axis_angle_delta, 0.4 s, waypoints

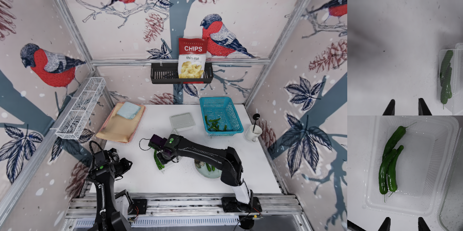R 220 99 125, 20 14 -97, 57 -82 0, 27. L 196 316 89, 50 -29 -82, 35 -80 49, 26. Camera -107 60 898, 64 -1 -77, -2 -100 0

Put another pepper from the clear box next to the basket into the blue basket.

right position: 0.2 2.9 -7.5; rotation: 0.59 0.79 0.14 8.5; gripper: 2.6
left position: 0.0 0.0 0.0; gripper: 2.6
